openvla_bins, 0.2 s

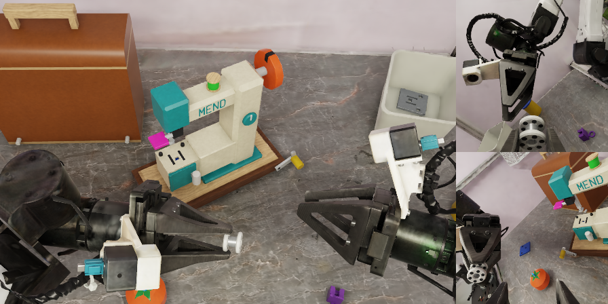R 98 62 500, -91 -26 32, 38 -21 90, 39. L -11 94 469, 99 11 -8, -9 98 15, 21. Camera 681, 4 -59 -81

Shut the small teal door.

124 127 122 124 116 123 110 128 128 128 128 128 129 30
